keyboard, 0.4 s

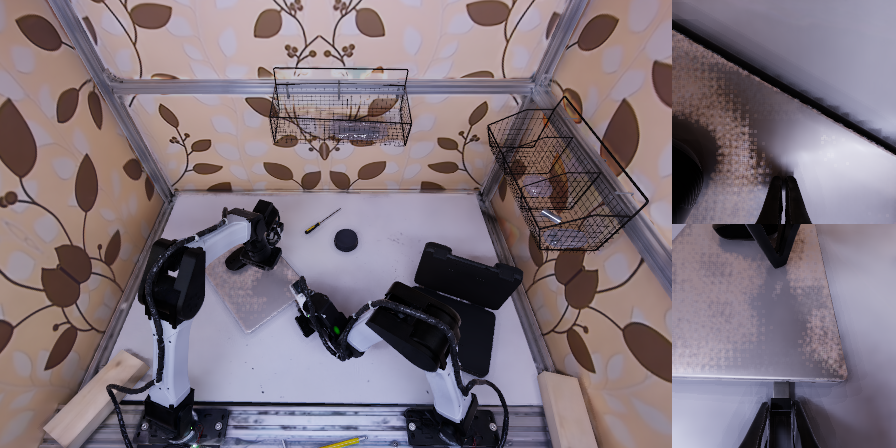R -105 880 423, -54 55 64, 76 -1 65, 13. L -216 862 541, 3 99 11, 93 1 -36, 0. Camera 893, -1 77 63, 100 1 0

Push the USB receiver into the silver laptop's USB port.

R> a1 w2 i2 j1 x13 L> w1
